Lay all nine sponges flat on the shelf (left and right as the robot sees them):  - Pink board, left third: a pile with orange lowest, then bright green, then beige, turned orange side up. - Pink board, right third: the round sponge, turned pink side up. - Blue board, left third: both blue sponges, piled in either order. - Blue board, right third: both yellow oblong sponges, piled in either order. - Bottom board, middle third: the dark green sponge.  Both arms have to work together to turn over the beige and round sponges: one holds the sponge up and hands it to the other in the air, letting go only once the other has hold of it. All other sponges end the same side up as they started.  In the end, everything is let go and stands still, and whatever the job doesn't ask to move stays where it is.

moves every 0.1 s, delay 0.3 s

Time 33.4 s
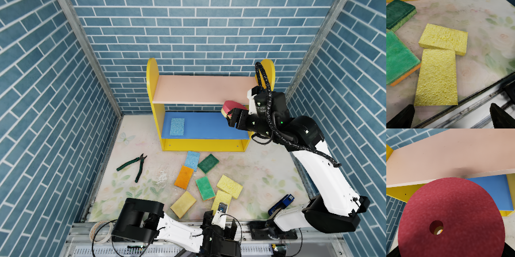C550 R543616362468555577593535514082 L537706296540561569590486459093

R501498503502502499490 L483504512510498512500
R501498502 L485503510508499511500
R500498502 L489500507506499508500
R499498501 L493499505504500505500
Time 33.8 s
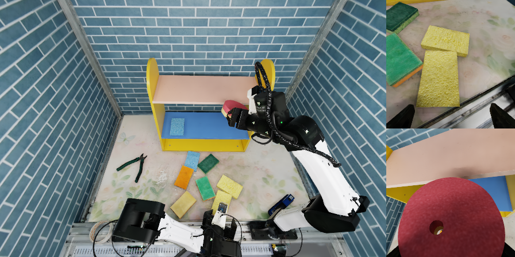C550 R543615362469555578593534514082 L536707297538559571591490460093

R498499501 L496499503502500503500
R498499501 L498501501
R498499501
hold
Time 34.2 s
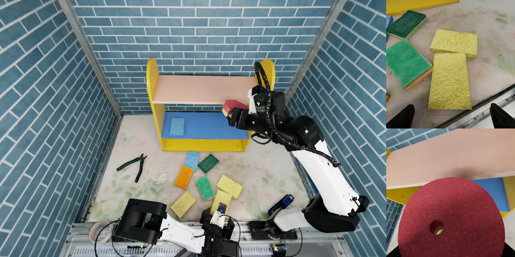C550 R544615362471554578594533512082 L533707299533558575592499460093

hold
hold
hold
hold
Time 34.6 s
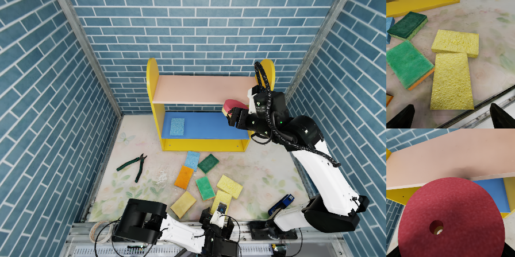C550 R543615363470554579594533513082 L533707299533557575592501460093

hold
R508492508504502494490 L508510506499501497500
R517482517509503487490 L516521512499502495500
R518481517509504487490 L515522511499502495500
R518483524509505486490 L509524511499502498500
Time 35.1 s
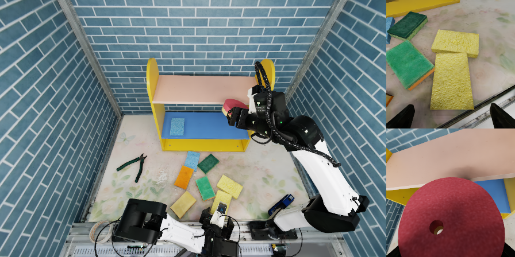C550 R543615363470553579594533513082 L533707299533557575592500460093

R518486532509506485490 L507521507498502498500
R515488537509507485490 L505521506
R517494540508508487490 L501522505498501501500
R520496541508509489490 L499521503498501502500
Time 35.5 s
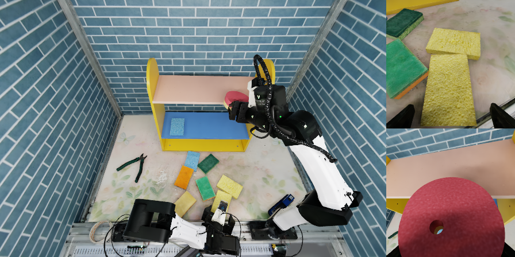C550 R545609369477548584597522514082 L536713303534555576591499459093

R522495537507509492490 L499517501497501502500
R523497537507509494490 L499512501497501501500
R523499537506508495490 L499508500497501500500
R519498526505506497490 L499507499497501500500
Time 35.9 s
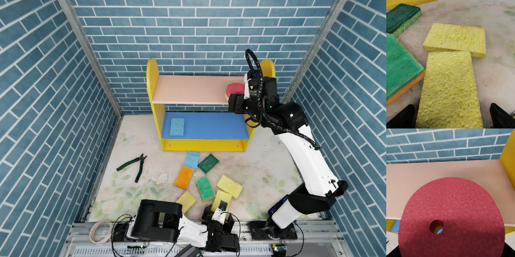C550 R549610382489546588599508508082 L536718305533555576591501460093

R515506525503505497490 L498507498497501500500
R511513525502504497490 L497508498497501501500
R509520525500503497490 L497508498497501501500
R508525524499503498490 L498507499497501501500
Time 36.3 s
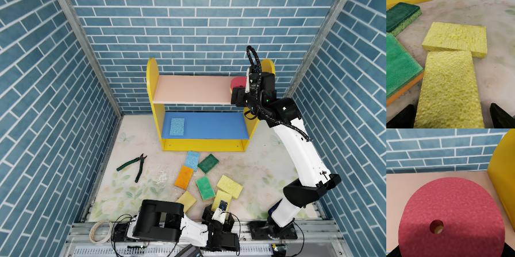C550 R554610392497542591600503502082 L536719305533555577592500460093

R506522518498502498490 L499504499
R505516512 L500502500
R504508508
R504505505
